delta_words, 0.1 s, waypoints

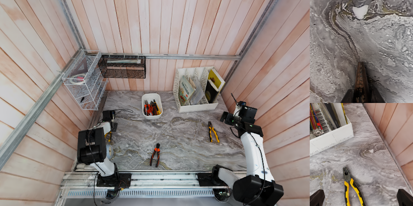R 487 667 427, 27 68 68, 93 0 -37, 90. L -334 874 470, -28 86 43, 95 31 0, 22. Camera 892, 1 78 63, 100 -1 0

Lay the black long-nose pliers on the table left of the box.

R near 1 tipaway 0 open 1 L left 4 up 4 away 15 tipaway 3 cw 2 tipleft 1 close 22
